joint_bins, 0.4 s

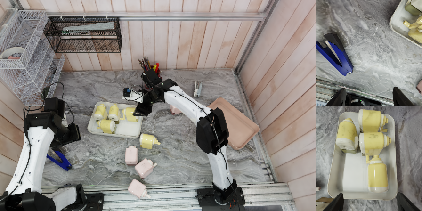R joints 36 123 111 -48 -27 -41, 384 62 148, 9 63 -77, 99 -12 2, 74. L joints 5 68 65 -76 -2 -15, 217 330 168, 17 6 -98, 34 -94 0, 66. Camera -125 -12 932, 55 -3 -83, -4 -100 1

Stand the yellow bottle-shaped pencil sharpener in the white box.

144 63 34 149 151 149 203 128 128 128 128 128 128 181
